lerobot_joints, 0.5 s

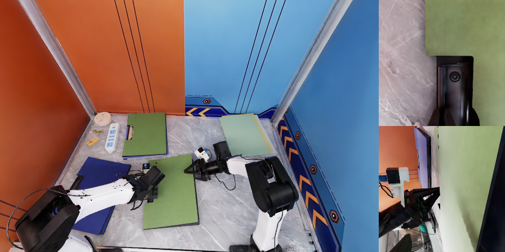R joints 16 110 55 -7 -67 31, 308 -56 77, -8 93 -35, 1 -35 -94, 55. L joints -43 94 47 -30 -17 -44, 254 133 18, 36 6 -93, 6 -100 -4, 7. Camera -56 -40 835, 65 -2 -76, -2 -100 1
{"right_j1.pos": 16.0, "right_j2.pos": 110.2, "right_j3.pos": 54.9, "right_j4.pos": -7.4, "right_j5.pos": -67.2, "right_j6.pos": 30.9, "right_grip.pos": 58, "left_j1.pos": -42.6, "left_j2.pos": 93.6, "left_j3.pos": 47.3, "left_j4.pos": -30.4, "left_j5.pos": -16.6, "left_j6.pos": -43.8, "left_grip.pos": 7}

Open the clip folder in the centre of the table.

{"right_j1.pos": 16.0, "right_j2.pos": 110.5, "right_j3.pos": 54.9, "right_j4.pos": -7.4, "right_j5.pos": -67.2, "right_j6.pos": 30.9, "right_grip.pos": 59, "left_j1.pos": -41.6, "left_j2.pos": 86.3, "left_j3.pos": 52.8, "left_j4.pos": -41.8, "left_j5.pos": -16.1, "left_j6.pos": -43.0, "left_grip.pos": 25}
